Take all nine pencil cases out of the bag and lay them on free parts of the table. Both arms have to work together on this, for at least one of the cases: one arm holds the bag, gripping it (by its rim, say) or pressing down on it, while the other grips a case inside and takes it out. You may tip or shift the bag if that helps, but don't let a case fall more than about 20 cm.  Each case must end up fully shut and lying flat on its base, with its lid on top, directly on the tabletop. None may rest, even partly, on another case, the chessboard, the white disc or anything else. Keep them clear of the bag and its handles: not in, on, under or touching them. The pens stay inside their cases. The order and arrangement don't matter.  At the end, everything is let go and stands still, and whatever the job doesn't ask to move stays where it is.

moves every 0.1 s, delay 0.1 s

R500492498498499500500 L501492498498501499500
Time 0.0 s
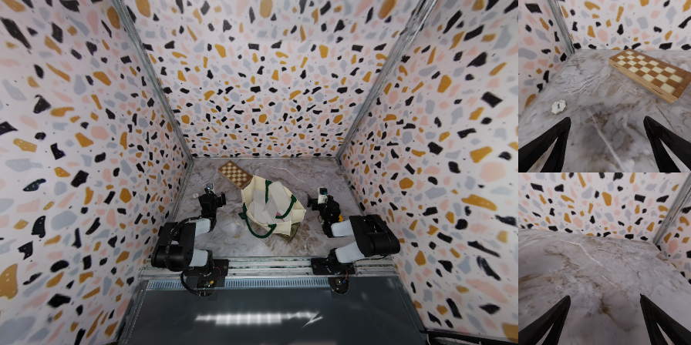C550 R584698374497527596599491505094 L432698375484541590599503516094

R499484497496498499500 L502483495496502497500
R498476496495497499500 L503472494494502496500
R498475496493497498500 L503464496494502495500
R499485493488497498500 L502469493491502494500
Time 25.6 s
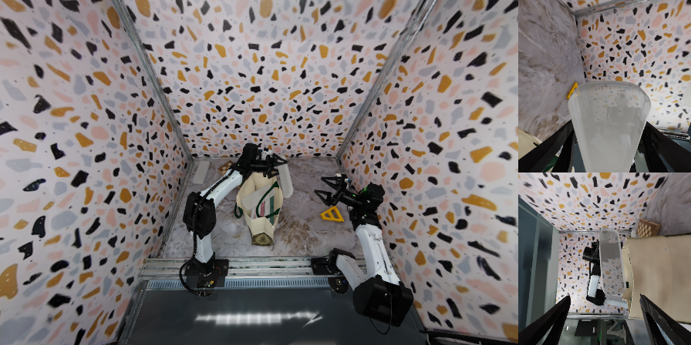C550 R563639348415501552500600498094 L531643379597520512521402497075

L510491497498508489500
L509492497498508490500
L509491497498508491500
L510492497498508490500
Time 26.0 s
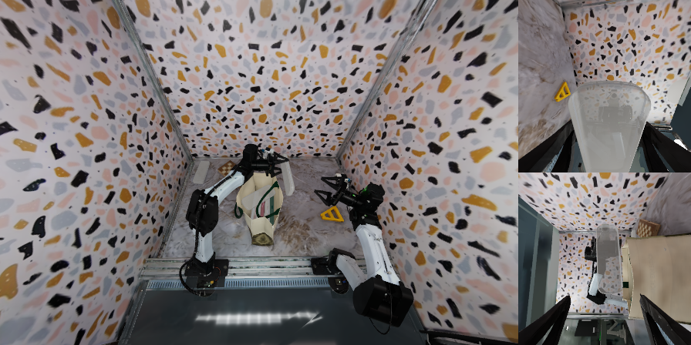C550 R563639348415501552500600498094 L533641380599510509510401499075

L510494497498507491500
L508495495499506494500
L506495494500506496500
L503496494501505498500
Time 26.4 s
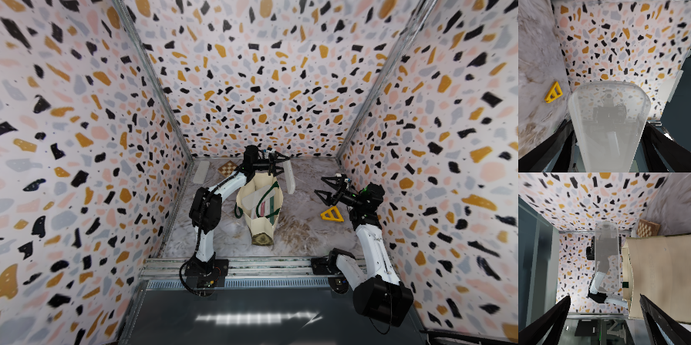C550 R563639348415501552500600498094 L535640381600503506503400502075

L502498495501505499500
L502500496501504499500
L502500496500504499500
L502500497500503500500
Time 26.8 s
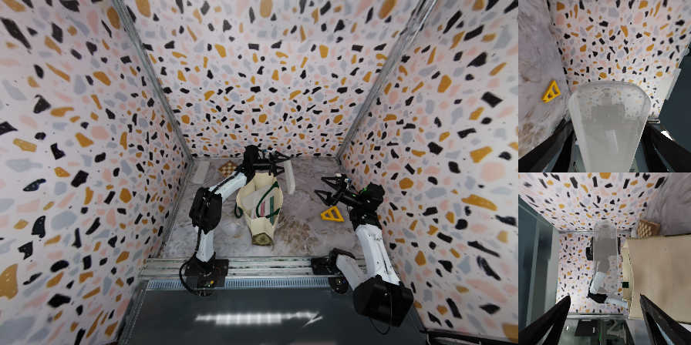C550 R563639348415501552500600498094 L536639380600501504501400502075

L502500498
L501499499
L501498499
L500497500
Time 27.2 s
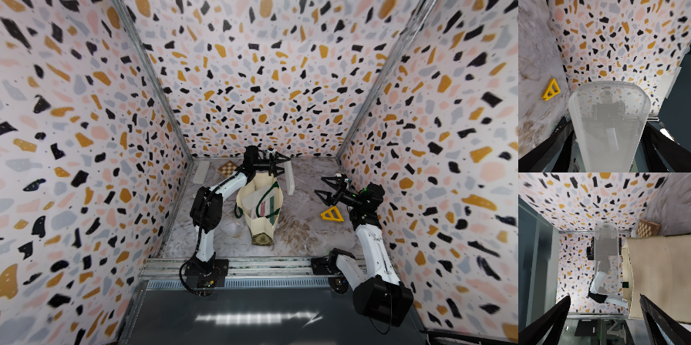C550 R563639348415501552500600498094 L536640380600501502501400502075

L500497500
L500498501
hold
hold
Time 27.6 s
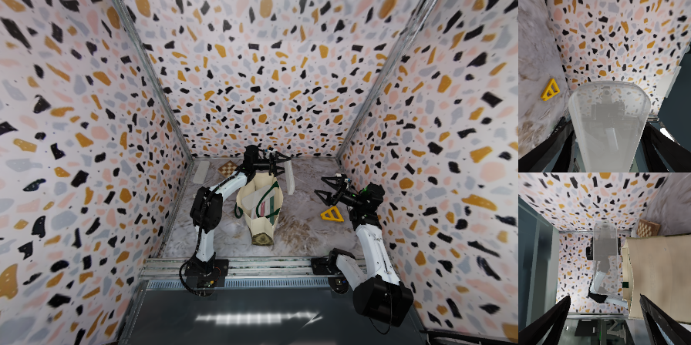C550 R563639348415501552500600498094 L536639380600501502501400502075

hold
hold
hold
hold
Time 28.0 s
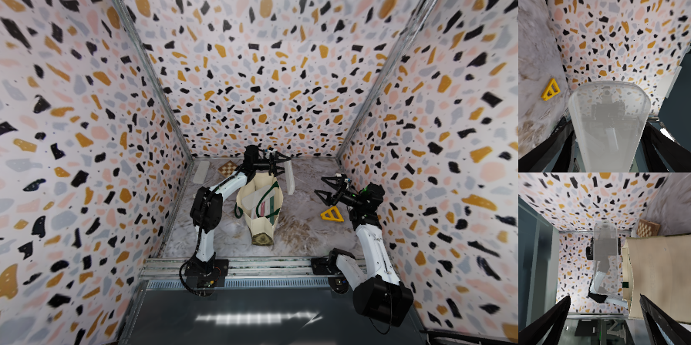C550 R563639348415501552500600498094 L536639380600502502502400502075

R485500502
R470500503500501500500
R460500505500502500500
R459500507500505500500
R463499511500509500500
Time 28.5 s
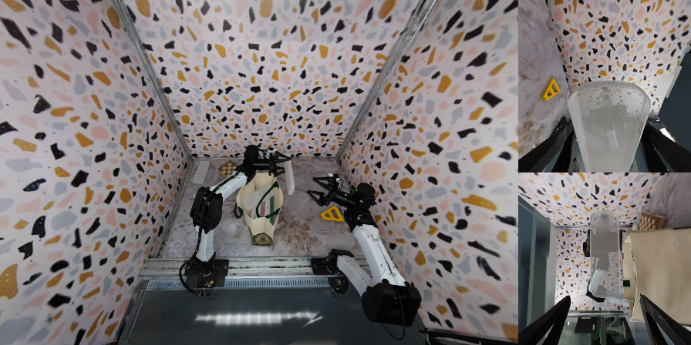C550 R553640348412502548501600498094 L536639380600502502502400502075

R465499513500510500500
R480499513500510501500
R485499517500510501500
R486496517502508501500
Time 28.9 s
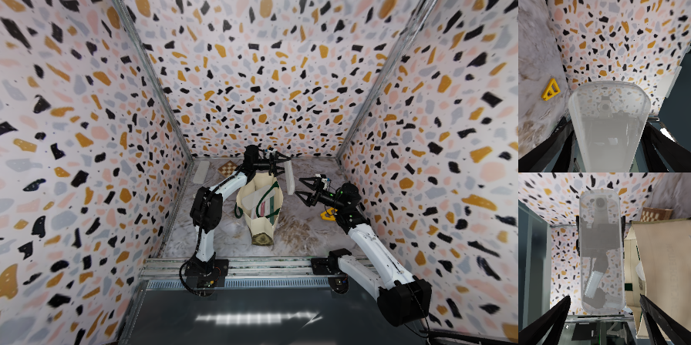C550 R541641349414504550502600496094 L536639380600502502502400502075

R482495514502505501500
R483492511503504501500
R488487510504504501500
R489484508505503502500
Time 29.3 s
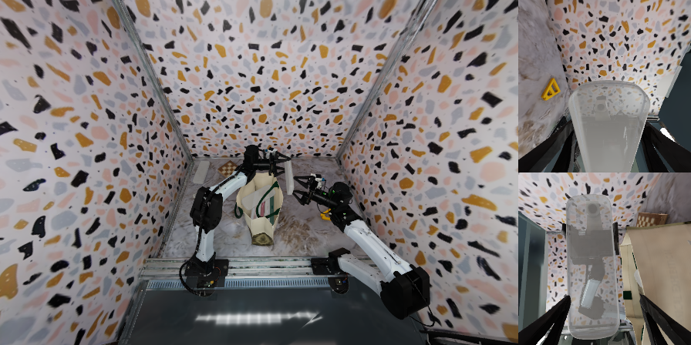C550 R536644353416506554503600493094 L536639379600502501502400502075

R489484507505502502500
R489485506505501502500
R489485505504500501500
R489485505504500501500
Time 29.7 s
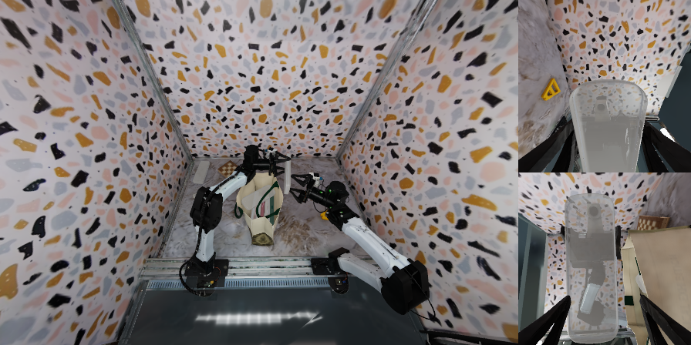C550 R534644355417506556503600493094 L536639379600502501502400502075

R490485504504500501500
R492486502504500502500
R494486501505499502500
R495486500505499502495
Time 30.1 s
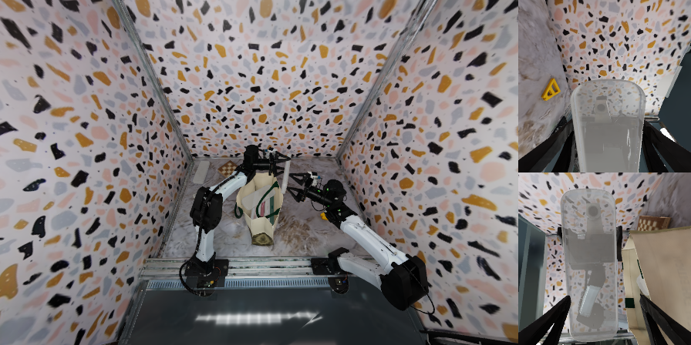C550 R532644356418506556503600493094 L536639380600502501502400502074

R495486500504499502495
R495487499504499501493
R496487499504499501493
R496488499503499501493
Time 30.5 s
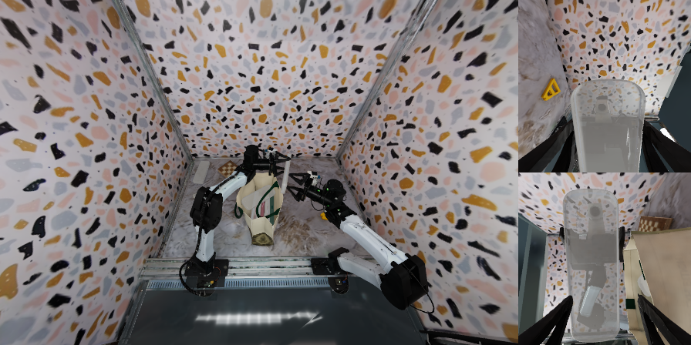C550 R532643357418505557503600494086 L536639380600502501502400502074

R496491498503499501493
R497493498502499501493
R498496498502499501493
R499497498501499500493
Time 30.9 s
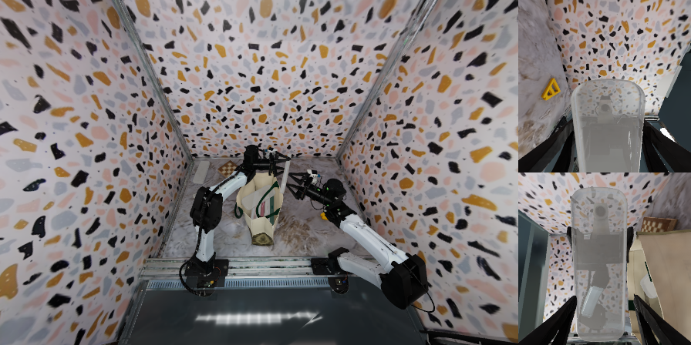C550 R531641357418504557502600496076 L536639379600502501502400502074

R499499499501499500493
R500500499500499500493
R500502499500499500493
R500503499499499499493
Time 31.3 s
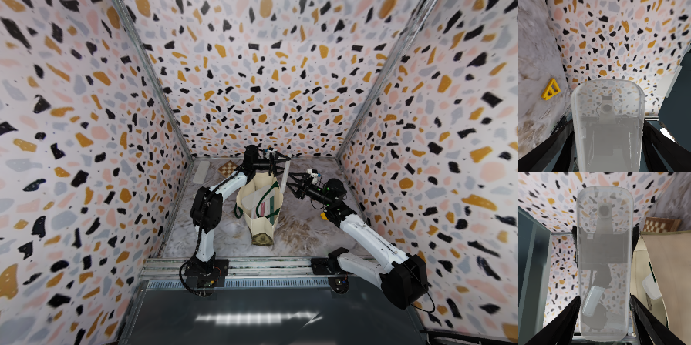C550 R531639357418502557501600498066 L536639379600502501502400502074

R500504499499500499493
R500504499498500499493
R500505500498500499493
R500505500498500499493
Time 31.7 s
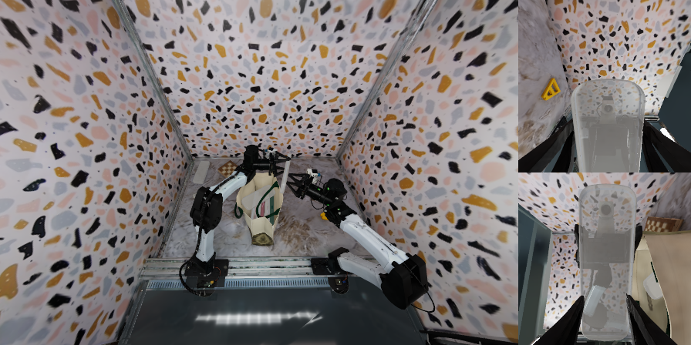C550 R531639357418502557501600499056 L536639379600502501502400502074

R500505500498500499493
R500504500499500499493
R501504500499500499493
R501502500499500500493
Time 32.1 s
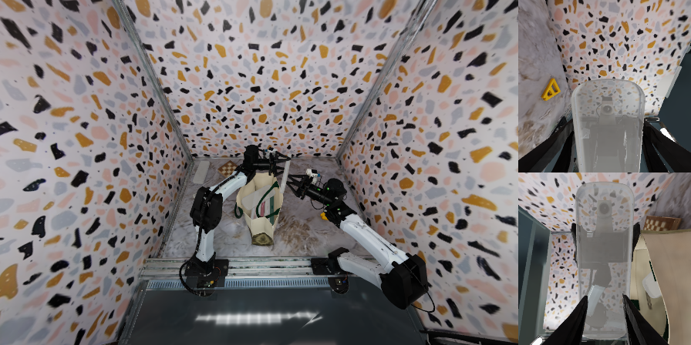C550 R531640357417503556501600498046 L536639380600502502502400502074

R501502501500501500493
R501501501500501500493
R501501501500501500493
R501501501500501500493
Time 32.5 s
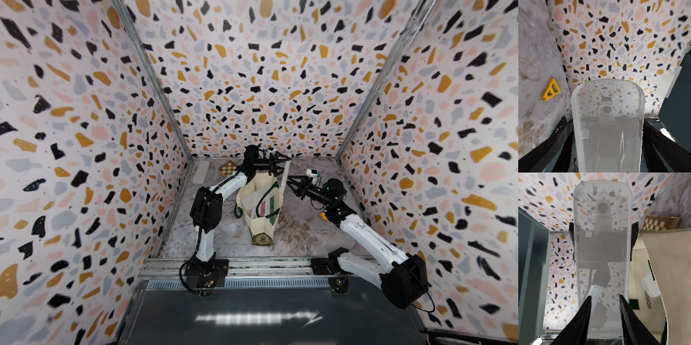C550 R531640356417503556502600497036 L536639380600502502502400502074

R501500501500501500493
R501500501500501500493
R501500501500500500493
R500500500500500500493
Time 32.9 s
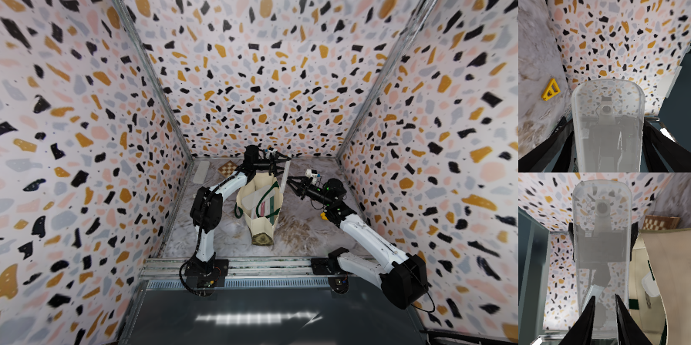C550 R531640356417503556502600497026 L536639379600502502502400502074

R500500500500500500493
R501500500500500500493
R500500500500500500493
R500500500500500500493
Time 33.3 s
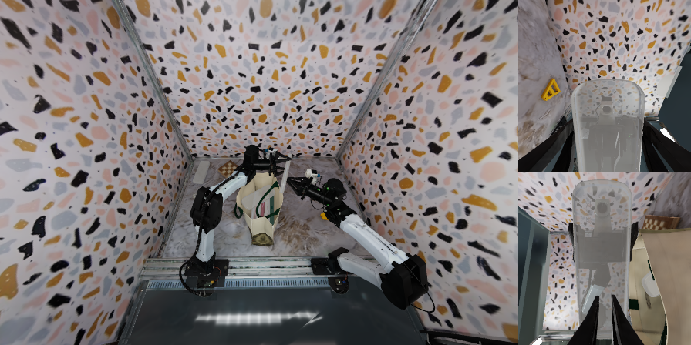C550 R531640356417503556502600497015 L536639379600502502502400502074

R501500500500500500495
R501500500500500500495
R500500500500500500495
R501500501500501500495
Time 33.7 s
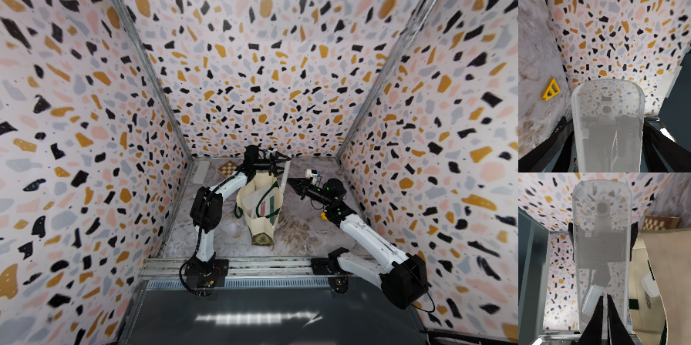C550 R531640356417503556502600497003 L536639379600502502502400502074

hold
hold
hold
R500500500500500500506
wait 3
R503499500501507500527
R505499500501514500527
R507498500501520500540
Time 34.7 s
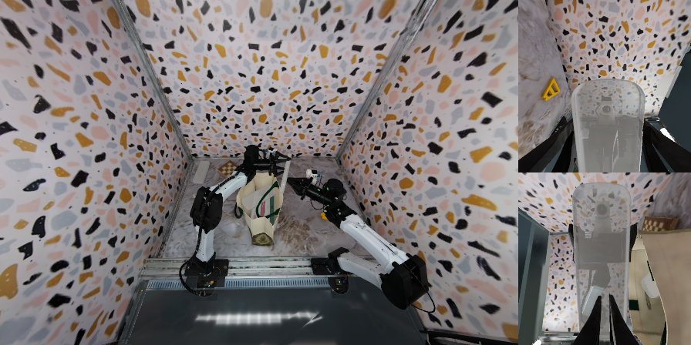C550 R531640356419503558502600497019 L536639379600502502502400502074

R509498502501524500527
R511500506500520500540
R511503509499515499540
R509504509499510499530
